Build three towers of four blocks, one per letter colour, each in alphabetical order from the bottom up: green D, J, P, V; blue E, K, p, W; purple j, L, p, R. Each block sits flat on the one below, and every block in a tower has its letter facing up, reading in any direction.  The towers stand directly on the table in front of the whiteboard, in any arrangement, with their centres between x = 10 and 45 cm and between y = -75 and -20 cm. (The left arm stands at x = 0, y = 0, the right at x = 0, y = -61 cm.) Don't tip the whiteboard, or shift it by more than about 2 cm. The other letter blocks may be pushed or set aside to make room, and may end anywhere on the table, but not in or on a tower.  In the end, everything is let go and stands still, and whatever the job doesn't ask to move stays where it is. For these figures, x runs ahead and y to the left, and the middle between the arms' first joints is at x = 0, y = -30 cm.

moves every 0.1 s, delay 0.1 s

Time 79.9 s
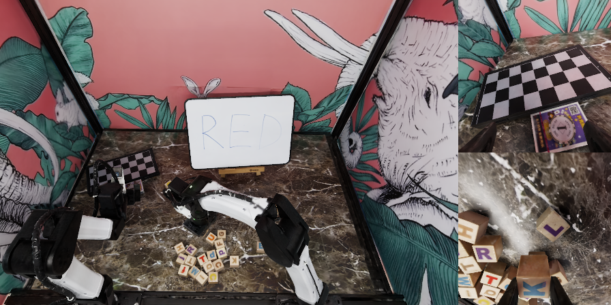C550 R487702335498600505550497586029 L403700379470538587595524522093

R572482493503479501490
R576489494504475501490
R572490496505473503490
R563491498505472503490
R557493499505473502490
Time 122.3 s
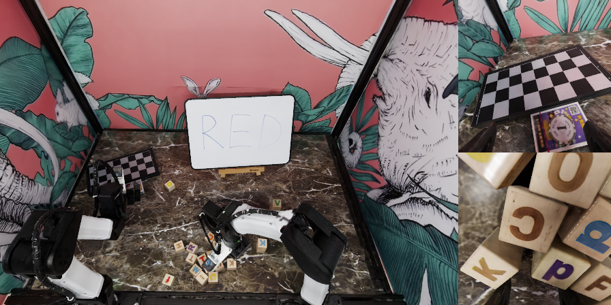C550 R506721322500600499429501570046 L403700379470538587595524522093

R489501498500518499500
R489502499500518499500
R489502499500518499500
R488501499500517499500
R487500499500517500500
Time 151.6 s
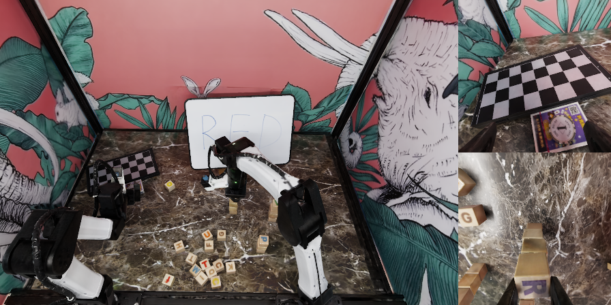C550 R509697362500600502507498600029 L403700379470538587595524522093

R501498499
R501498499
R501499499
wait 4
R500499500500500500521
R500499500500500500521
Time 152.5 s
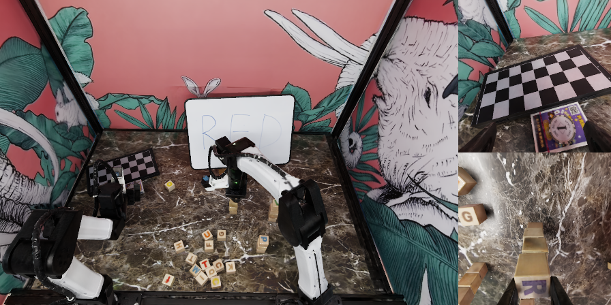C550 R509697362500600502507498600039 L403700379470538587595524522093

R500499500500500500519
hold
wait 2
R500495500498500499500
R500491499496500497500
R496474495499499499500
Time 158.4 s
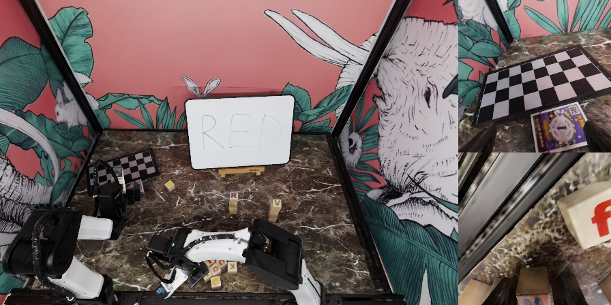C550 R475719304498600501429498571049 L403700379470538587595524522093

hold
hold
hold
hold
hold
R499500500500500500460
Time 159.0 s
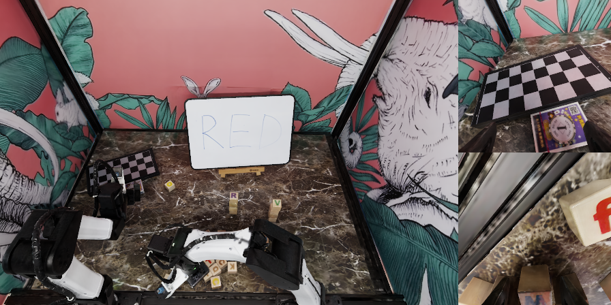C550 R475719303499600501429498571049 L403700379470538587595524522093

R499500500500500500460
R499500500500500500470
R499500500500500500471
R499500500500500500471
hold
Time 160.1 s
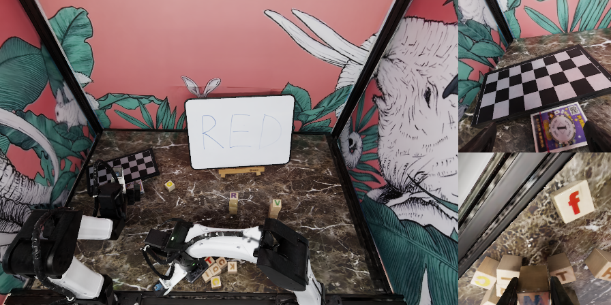C550 R475705305495600502431495572030 L403700379470538587595524522093

R557475519499525499490
R568484521498530497490
R571487521498533497490
R568485522498534498490
R566486522498534498490
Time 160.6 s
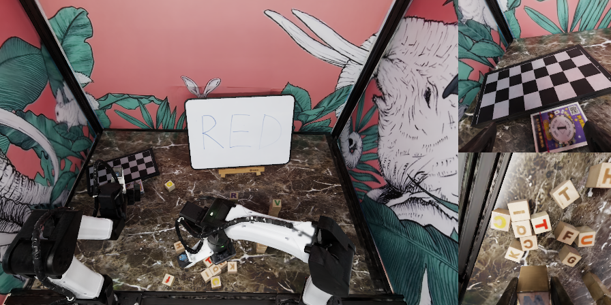C550 R500695316495600504462495592030 L403700379470538587595524522093

R566487521498533498490
R561490518497530497490
R556492515497527497490
R541496510497520497490
R530499505497515497490
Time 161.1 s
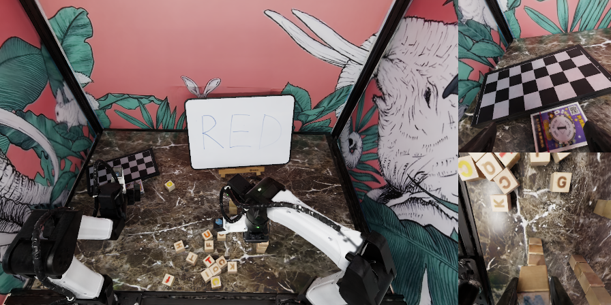C550 R525688327498600505503495600030 L403700379470538587595524522093

R516502500497508498490
R508503498497504498490
R503504497498502499490
R501504497
R501504498
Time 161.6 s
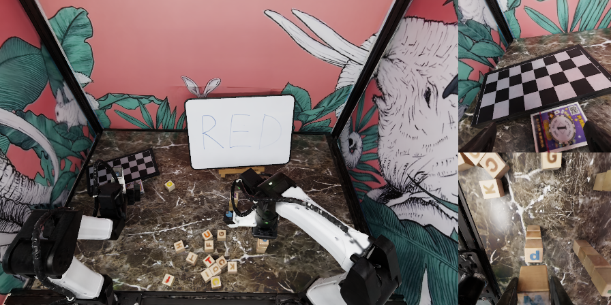C550 R528688327499600503507497600030 L403700379470538587595524522093

R501504498
R500503499
hold
hold
hold
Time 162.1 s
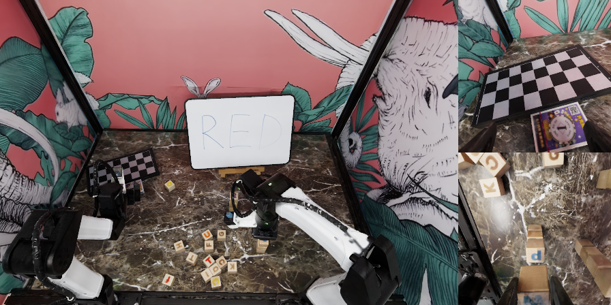C550 R529688326500600502508498600030 L403700379470538587595524522093

R500508501
R501515501
R500519502
R498517504
R496513505502498502490
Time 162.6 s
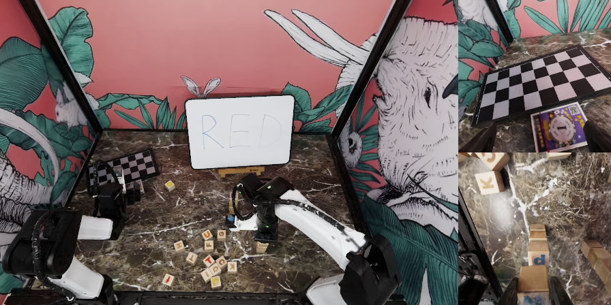C550 R530694325501600500509499600030 L403700379470538587595524522093

R496510505502498502490
R496506505
R496503504
R496501504
R497501503
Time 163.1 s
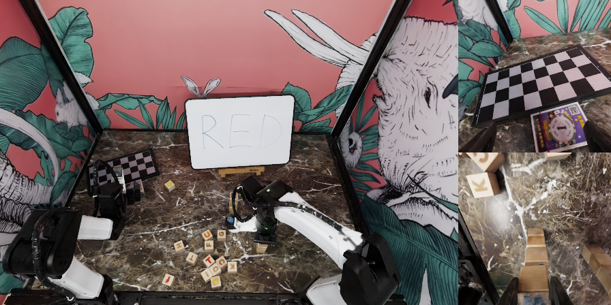C550 R530696326500600502509498600030 L403700379470538587595524522093

R498501502
R498501502
R498500501
hold
hold
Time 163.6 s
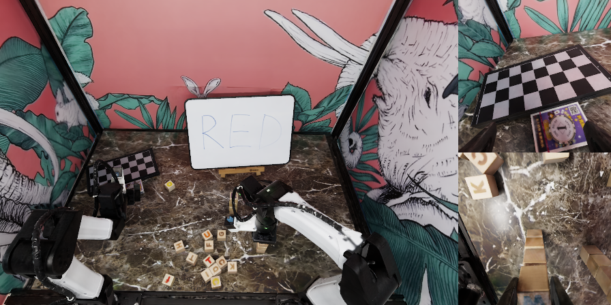C550 R529696327500600503508497600030 L403700379470538587595524522093

hold
R499501500499500500526
R499500500500500500526
R500500500500500500522
hold
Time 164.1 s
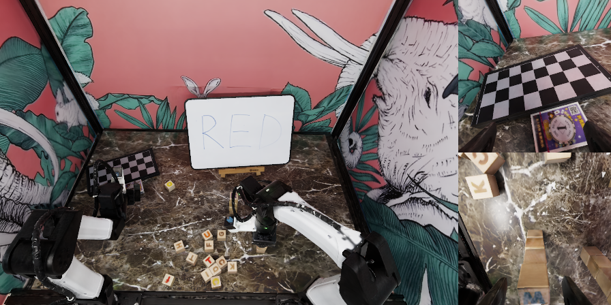C550 R529697327500600502507498600055 L403700379470538587595524522093

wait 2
R500490500
R500481500
R500474502498500498500
R500472504496500497500
R501483514494500496500
R504495523493500496500
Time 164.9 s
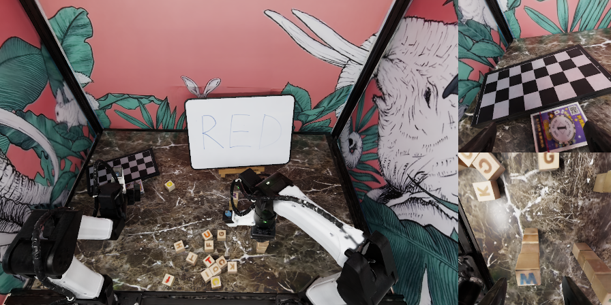C550 R528689331501600501508499600055 L403700379470538587595524522093

R506501540494500497500
R504502553496499498500
R502499556499498500500
R501497552500497501500
R502488535503497502500
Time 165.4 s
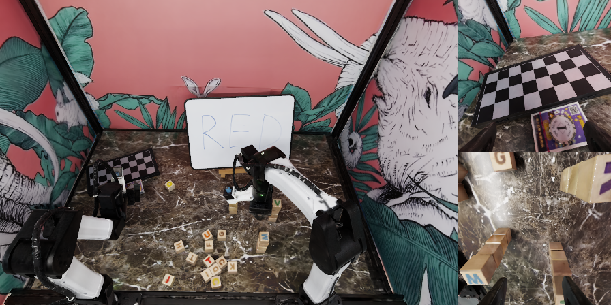C550 R528690352501600498510502599055 L403700379470538587595524522093

R502480524505497502500
R502482510503497501500
R502488503
R503495499
R504498497
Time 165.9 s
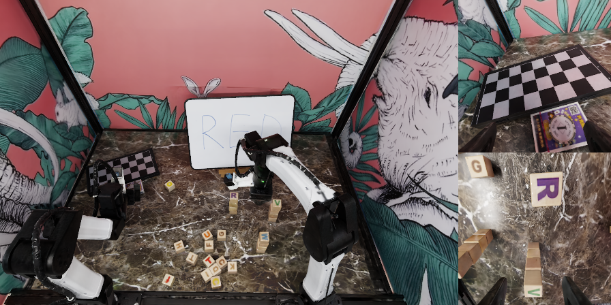C550 R528686357499600503507498600055 L403700379470538587595524522093

R503498498
R503498499
R502498500
R502499501
hold
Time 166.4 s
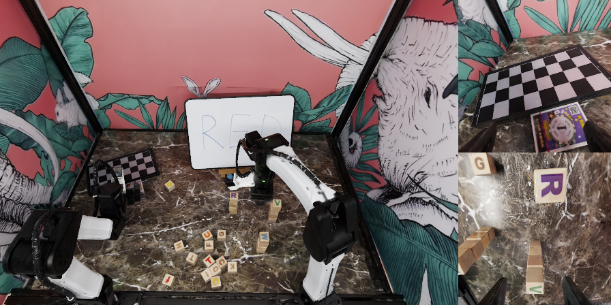C550 R529685357499600502507498600055 L403700379470538587595524522093

hold
hold
hold
hold
hold
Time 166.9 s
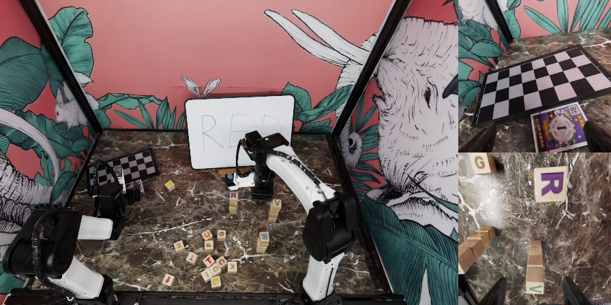C550 R529686357500600501507499600055 L403700379470538587595524522093

hold
hold
hold
hold
hold
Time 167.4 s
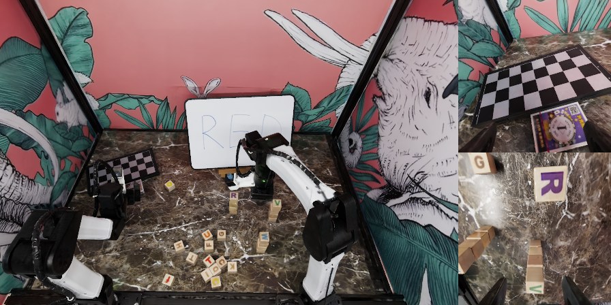C550 R529686357500600501507499600055 L403700379470538587595524522093

hold
hold
hold
hold
hold
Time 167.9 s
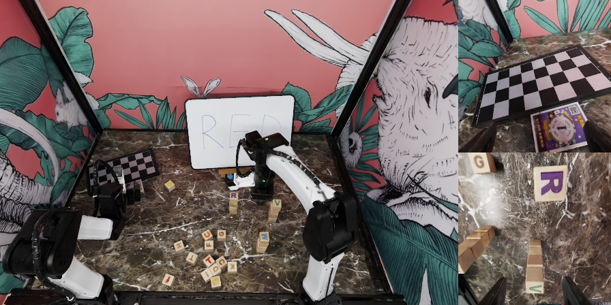C550 R529686357500600501507499600055 L403700379470538587595524522093

done
